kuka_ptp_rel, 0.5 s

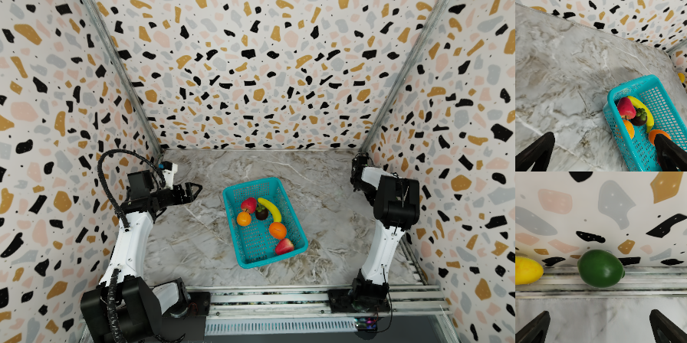R joints -11 123 85 -40 52 72, 397 -520 63, -3 -80 -60, -100 1 3, 93. L joints 15 67 53 -32 40 -2, 328 283 220, 68 -49 -54, -21 -84 49, 94. Camera -125 59 857, 64 -3 -76, -2 -100 2

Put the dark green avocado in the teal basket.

R: PTP_REL {A1 -6.58, A2 5.01, A3 -4.33, A4 17.69, A5 -1.23, A6 -10.52}
R: GRIP(93.8)
L: GRIP(93.8)
